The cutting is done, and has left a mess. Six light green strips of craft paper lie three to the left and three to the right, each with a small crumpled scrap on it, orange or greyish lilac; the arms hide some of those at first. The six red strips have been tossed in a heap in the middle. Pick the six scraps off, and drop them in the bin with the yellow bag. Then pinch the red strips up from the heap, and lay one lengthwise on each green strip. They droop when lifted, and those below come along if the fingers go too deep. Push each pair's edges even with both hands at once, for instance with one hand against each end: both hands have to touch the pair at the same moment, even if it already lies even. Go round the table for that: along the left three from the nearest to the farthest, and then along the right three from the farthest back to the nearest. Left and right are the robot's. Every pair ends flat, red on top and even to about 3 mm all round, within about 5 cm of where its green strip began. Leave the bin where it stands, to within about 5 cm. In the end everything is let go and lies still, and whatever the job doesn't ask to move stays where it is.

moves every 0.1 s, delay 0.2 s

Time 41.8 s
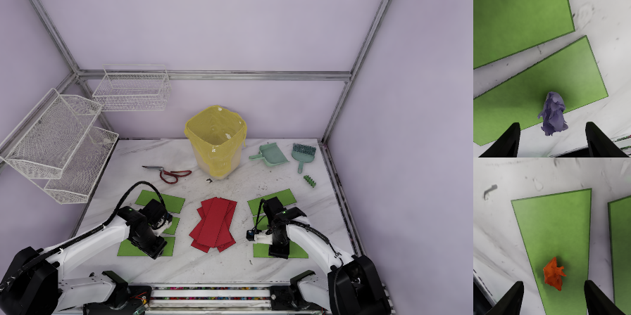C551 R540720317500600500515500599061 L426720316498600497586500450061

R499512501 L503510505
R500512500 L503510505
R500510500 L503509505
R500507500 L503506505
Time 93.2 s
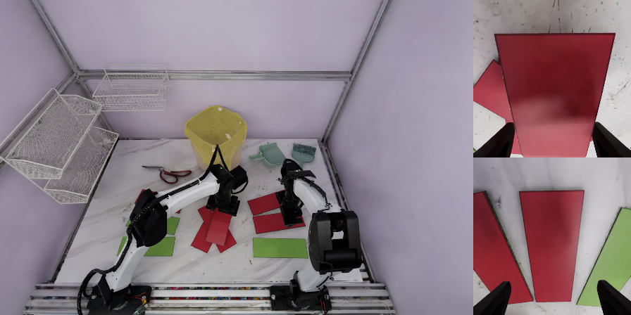C551 R552712347500600499515499401088 L490715351498600499596501473073

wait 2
R486498499500493500500 L488497499500492500500
R473497499500486500500 L475493498500484500500
R462495499500481500500 L465487496500477500500
R458494499500479500500 L462479500502472499500
R460495498499479500500 L463478502503471498500
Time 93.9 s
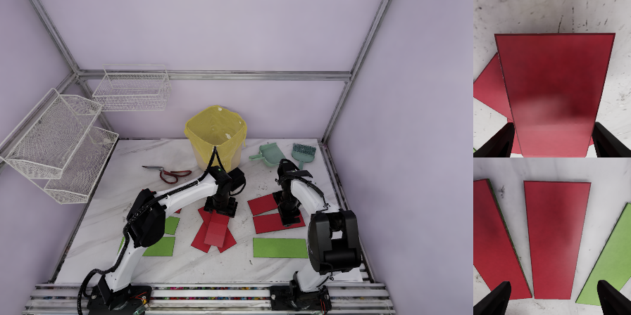C551 R547711347500600500522500402088 L485716349497600497598503479073

R462497497497480500500 L463483500502471498500
R463500496496480499500 L463488499501471499500
R463501495496480499500 L462491498501470500500
R464502494496480499500 L463492498501470499500
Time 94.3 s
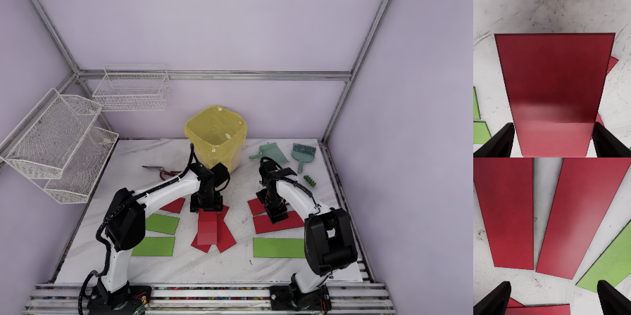C551 R534708348499600503543503410088 L472710350498600498600502505073

R465501494496480498500 L463493498501470499500
R466502495496480498500 L462493499501470499500
R466502495497480498500 L463495499501471500500
R467503495497481498500 L463497497501471500500
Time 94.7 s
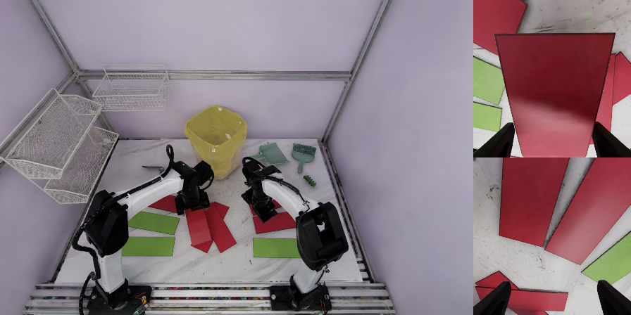C551 R521707348499600502560502420088 L460708349499600498595502533073

R468503495497481498500 L463499496501471500500
R469503495497481498500 L462501496501471500500
R470504495497481498500 L461502498501471500500
R470504495497482498500 L462504498501471500500
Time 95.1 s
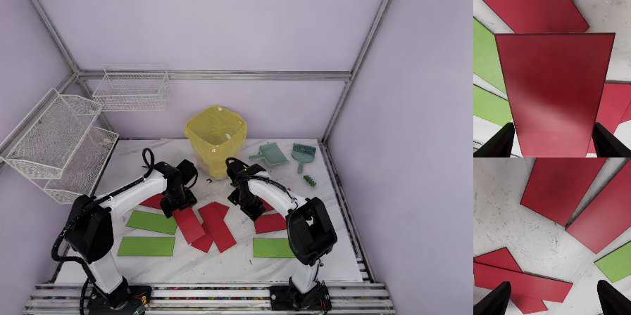C551 R509706348499600502576502435088 L445707348499600499580502560073

R470504495497482498500 L462505498500471500500
R471505494497482497500 L462506497500471500500
R471505494497482497500 L462507497500471500500
R473506494497483497500 L463509496500473500500
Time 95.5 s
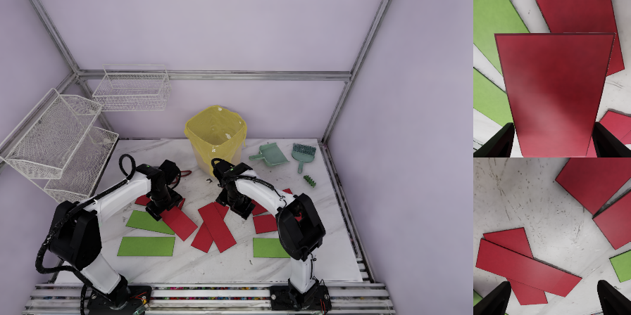C551 R500706349498600502585503448088 L434708348500600499563501578073

R476506495497485497500 L467509497500475500500
R483506495497487497500 L475508498500480500500
R484506494497488497500 L481506499500484500500
R485507494497489497500 L485505499501487500500
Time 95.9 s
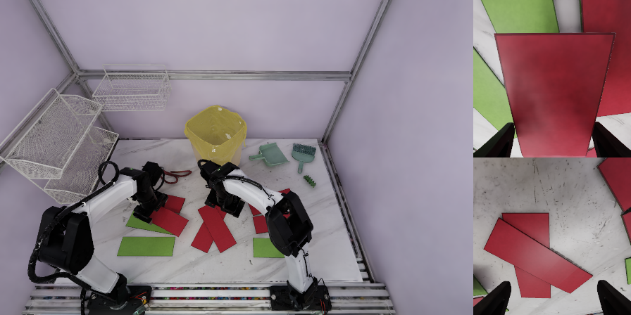C551 R490706349498600502593502463088 L421711347500600498538502592073

R485507494497489497500 L487504498500488500500
R487507494497491497500 L489504497500490500500
R489507495497492497500 L491503498500491500500
R491507495498493497500 L491504497499492500500
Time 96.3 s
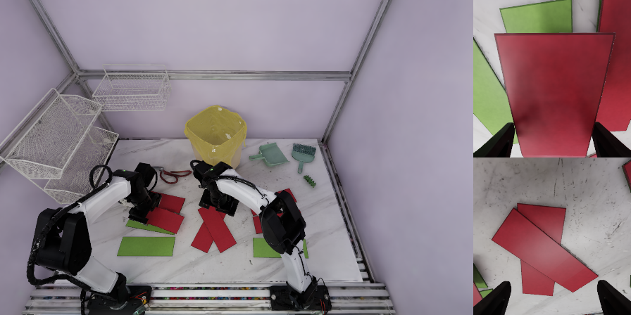C551 R485706348498600502596502471088 L417712348500600499529501596073

R491507495498493497500 L491503497499492500500
R491508494497493497500 L491503497499492501500
R491507495497493497500 L493503496499493501500
R494508495497495498500 L495502496499495500500
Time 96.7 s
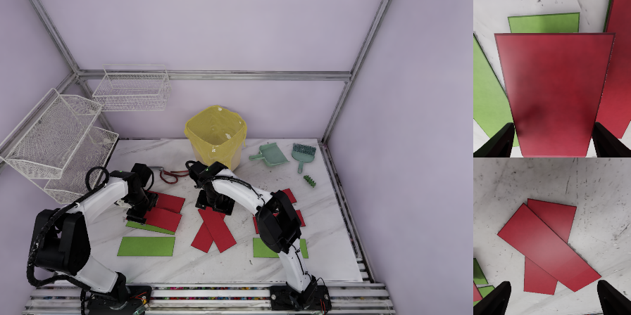C551 R482705348499600502597502477088 L414713348500600500523500597073

R498508494497497498500 L496502497499496500500
R499508494498498498500 L497501497499496500500
R499508494498498498500 L498501497499497500500
R500508494497498498500 L499501496499497501500
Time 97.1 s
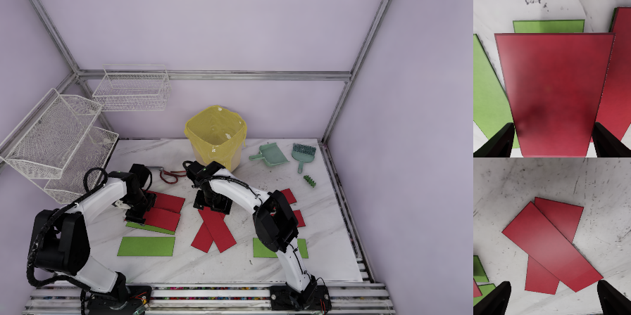C551 R481706349499600501598502480088 L413714348500600500520500598073

R500508495498498498500 L499501496499497501500
R501507496498499498500 L499501497
R501505497 L499500498
R501503498
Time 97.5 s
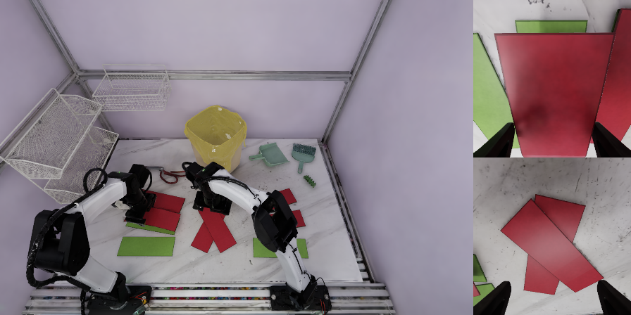C551 R480707348500600501598500481088 L413714347500600500518500598073

R501502498
R501501499
hold
hold
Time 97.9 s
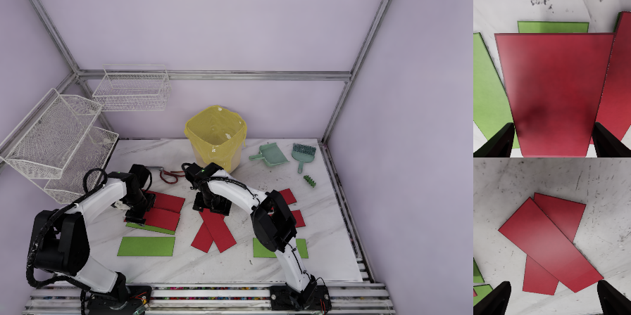C551 R480707347500600500598500482088 L413714347500600500517500599073

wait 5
R499505499500492500500
R499510499500484500500
R498514499500477500500
R495515501501474501500
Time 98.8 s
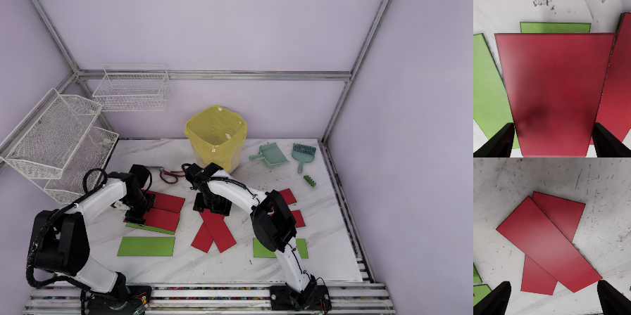C551 R481708347502600499599498487088 L412714347499600499517501599073

R493515503502472502500
R492514504502471502500
R493514504502471502500
R493514505502471502500
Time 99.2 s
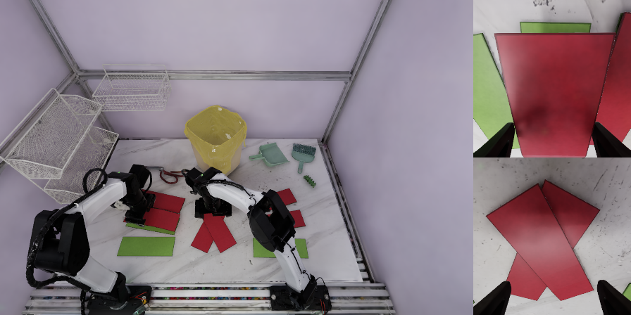C551 R481714345503600498599498512088 L412714347499600499517501599073

R494514504502471502500 L497509501500501499500
R494513504502473502500 L494516501
R494510504503478502500 L494518502500502499500
R495510505503485502500 L496518505
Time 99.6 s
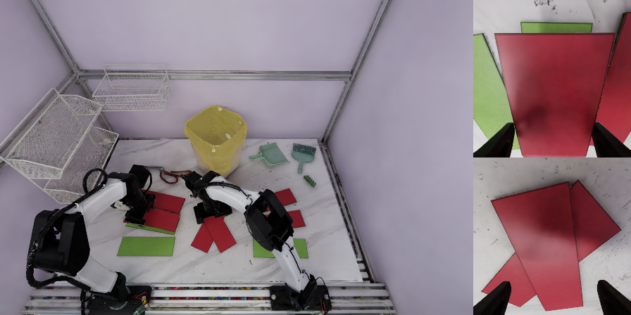C551 R480718345503600498594498535088 L412715346499600499517502599073

R496511505503491502500 L499517508
R497511505502495502500 L500518507
R497511505502497502500 L500518506
R497509505502498502500 L500517505
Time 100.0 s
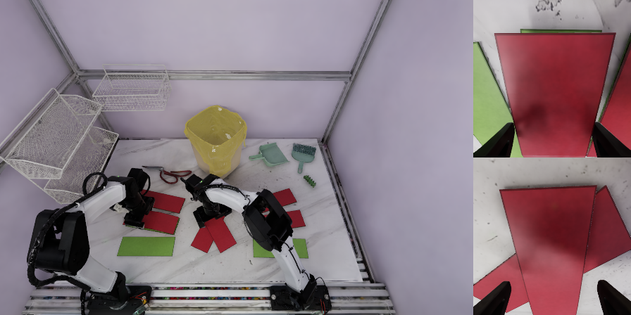C551 R480722345502600498587499549088 L410719346499600499518501598073

R497508505502499502500 L500516504
R497508505 L500516504
R497507505 L500514504
R497505504 L500511504
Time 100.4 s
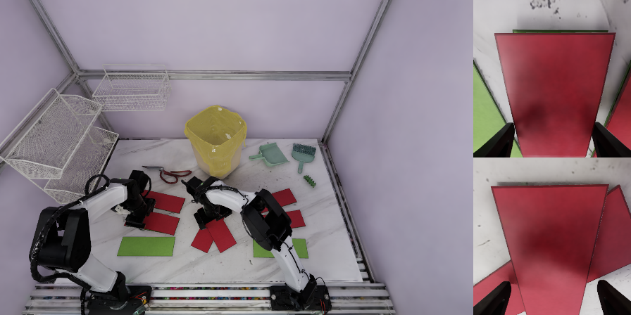C551 R480725345502600499587499550088 L410722346500600499518501598073

R497502504 L500509504
R497501504 L500507503
R498501504 L500508502
R498501503 L500506501
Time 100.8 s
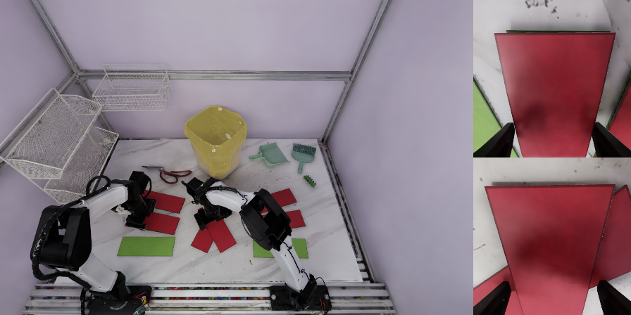C551 R480726345502600499587499550088 L410723347500600500518500598073

R498500503 L501503501
R498500503
R498501503
R498500503
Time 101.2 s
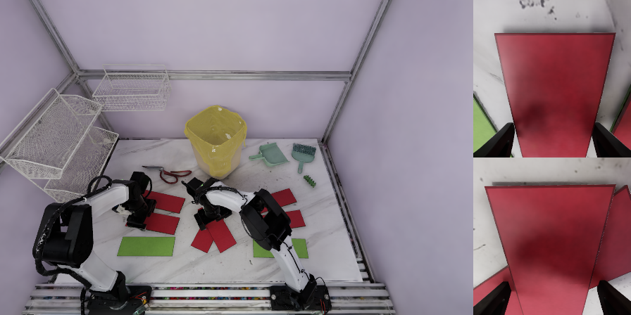C551 R480726345502600499586499550088 L410725347500600499519501598073

R499500503
R499500502
hold
hold
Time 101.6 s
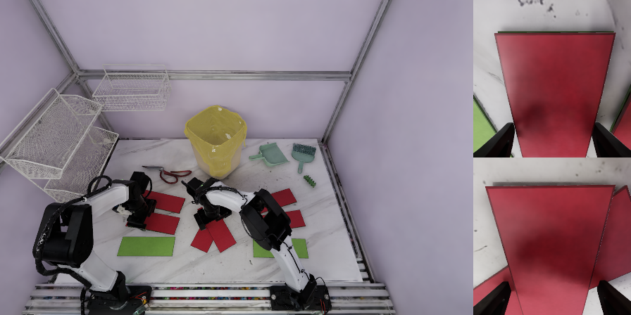C551 R480726345502600499586499550088 L410725347500600499519501598073

hold
R499500501501500500479 L500500500500501501517
R499500501501500500479 L500500500500500500517
R501500501501500499488 L500500500500500500511
R502500500500500499495
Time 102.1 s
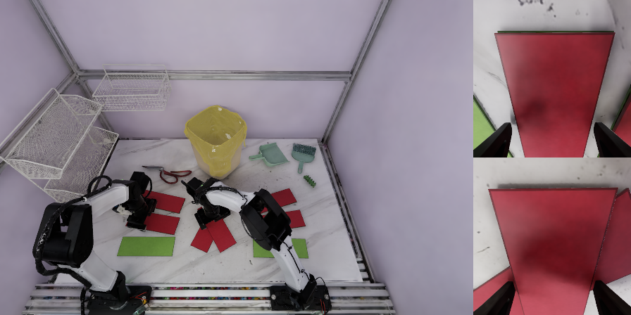C551 R479726345501600500586500551076 L410725347500600499519501598083

R502500500500500499495 L500498500
R502500500500500499495 L500497500
R502479500499500499505 L500472500
R502458500 L500448500
R501459500 L500451502
R499466499 L500464499
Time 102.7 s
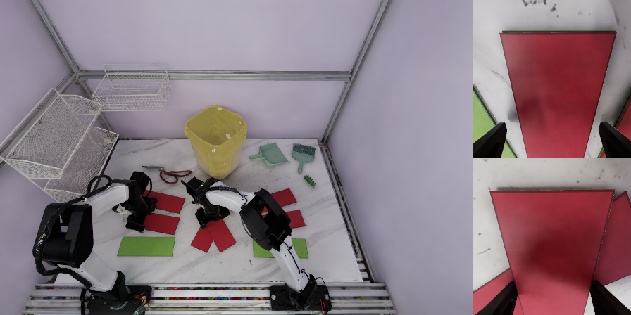C551 R479725346501600500586499551073 L410723347500600497519502598089

R503478495 L499486491
R503481495 L499495490
R500481497 L500495495
R499481498 L500495497
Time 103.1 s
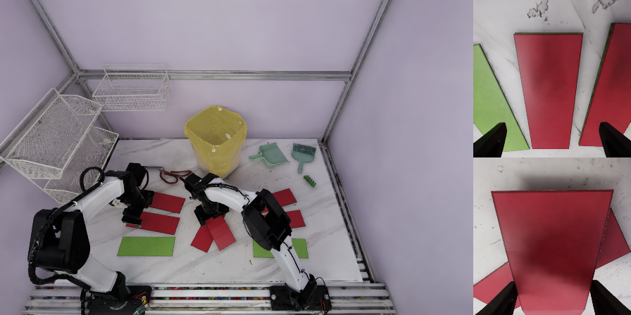C551 R479720346503600499586498550073 L410713348500600499519501598089

R498481499 L500495499
R497483500501500503500 L500495500
R497489500 L501496501
R498496499 L501497501
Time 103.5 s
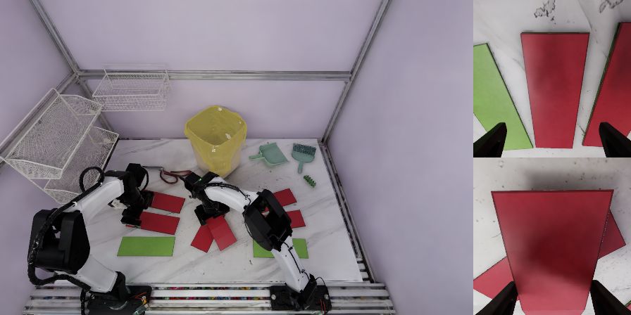C551 R480717346503600499586498550073 L410713347500600498519502598089

R499502499
R500503499
R500503499
R499503499
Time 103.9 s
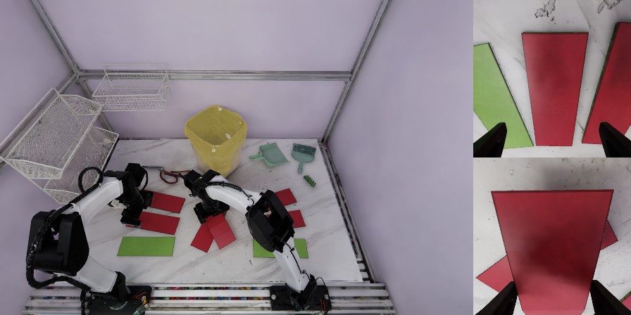C551 R479715346502600500586499550073 L410712347500600498519501598089

R500503500
R500503500
R500503500
R500503500
R500503500
R500503500
R500503500
R500503500
R501503500
R510500496499508500500 L512499501500508500500
R519496492499516500500 L525497501500516500500
R527492489499523500500 L535496501500523501500
R528482491502528501500 L537497500499525501500
R526478494504530503500 L534499498498525501500
R525480493503531503500 L532502498497524501500
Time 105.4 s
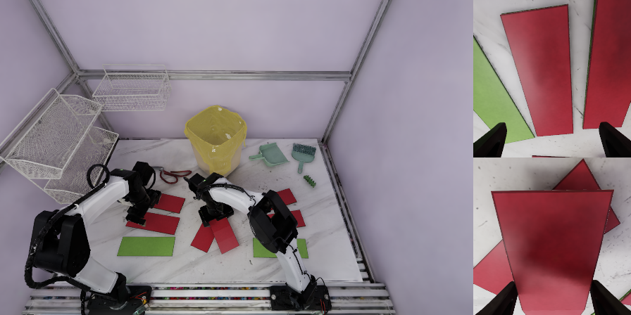C551 R486716342504600497593498537073 L420709348501600502537498593089

R527485492502531502500 L531504497496524502500
R527488491501531501500 L531505497496524502500
R527489491501531501500 L531505498497523502500
R527489491502531501500 L530505498497523502500
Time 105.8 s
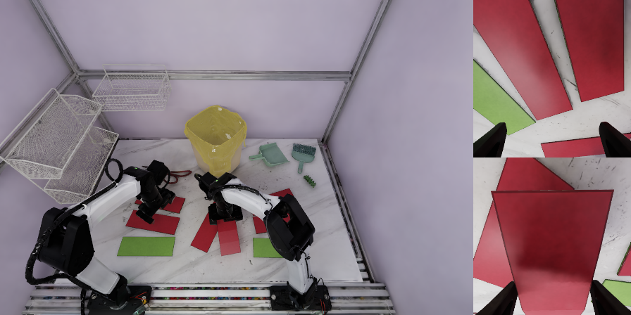C551 R493712340502600498599499513073 L430708348501600502556498583089

R527490491502531501500 L529506498497522502500
R528491490502531501500 L528506498497522502500
R528493491502531501500 L528507498497522502500
R528494491502531500500 L527507499497521502500
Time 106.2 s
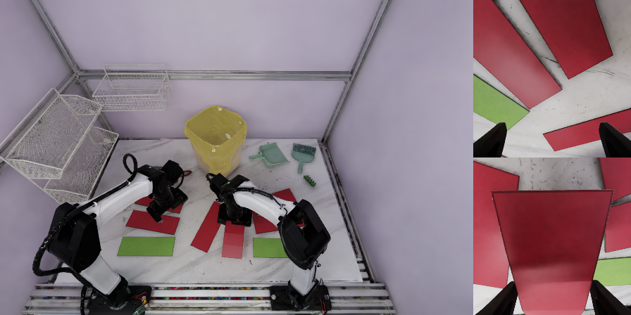C551 R503709336501600498598498482073 L442706348501600502575498566089

R528495491501531500500 L527507499497521503500
R528496491501531500500 L526507498497520503500
R529497490501531500500 L525508498497520503500
R529498489501531500500 L523508498497519503500
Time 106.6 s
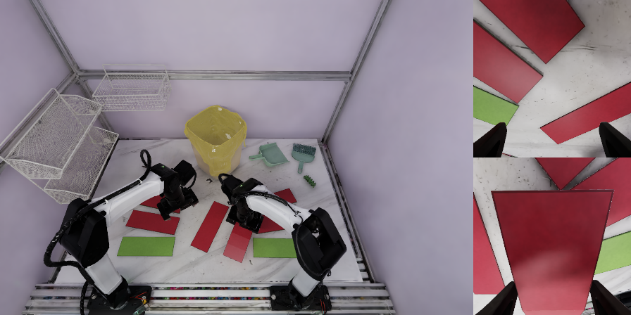C551 R512708333501600498589499455073 L451706348501600502587498549089

R528499489501531500500 L522509498497519503500
R528500490501531500500 L522509498497519503500
R528502490501531500500 L522509498498518503500
R529503489501530500500 L521509498498517503500
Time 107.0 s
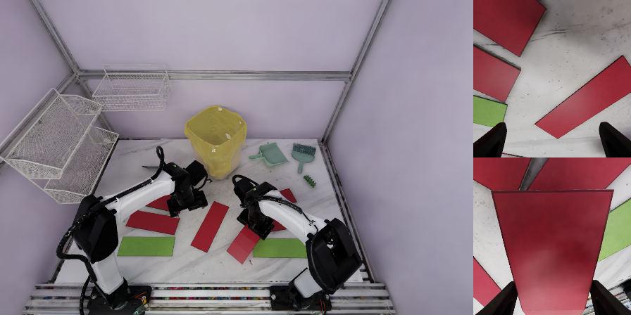C551 R520708330500600498575499434073 L459705348501600501594498534089

R529504489501530500500 L520509498498517503500
R528504489501530500500 L519510499498516503500
R528506490500530499500 L519510499498516503500
R528507489500529499500 L518511499498515503500
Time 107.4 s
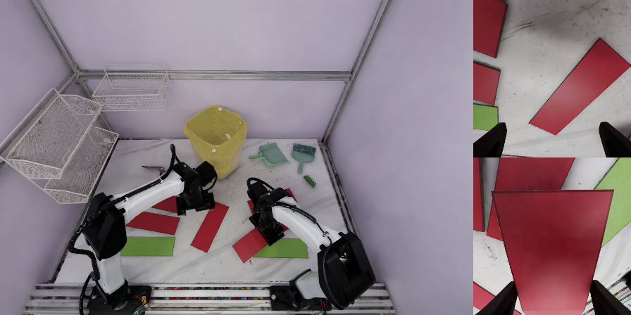C551 R530709326500600499550500413073 L467705348501600501599498516089

R528508489500529499500 L517511499498515503500
R526507489500527499500 L515511499498513503500
R519505492500521499500 L511511499497511503500
R515505494500517499500 L511511498497510503500
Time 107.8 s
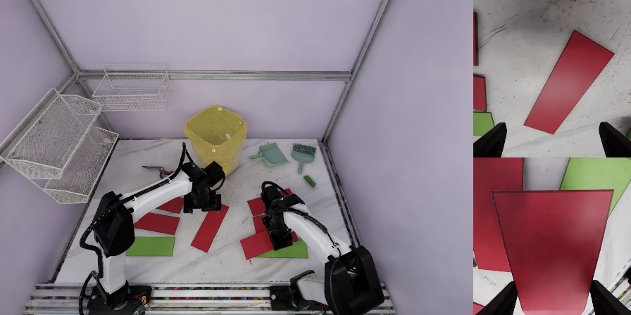C551 R539711323500600499524499403073 L473705348501600501600498502089

R512505495500514499500 L511511498498510503500
R511504494500512499500 L512511498498510503500
R510503495500510499500 L511512498498510503500
R509503495500509499500 L510512499498509503500
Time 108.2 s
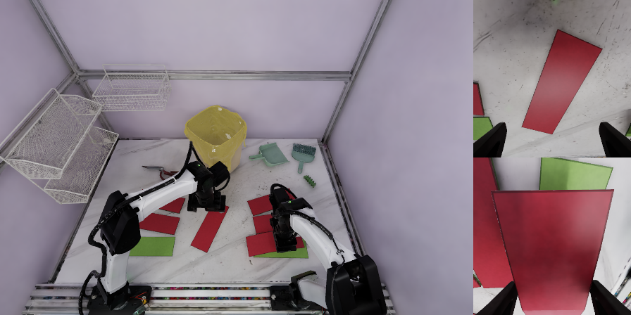C551 R543712321500600499510499400073 L477705348501600501600499494089

R509503495500509499500 L509512498498509503500
R509504494499509499500 L509512498498508503500
R508503495499508499500 L508512498498507503500
R506502496499506499500 L505512499498505503500
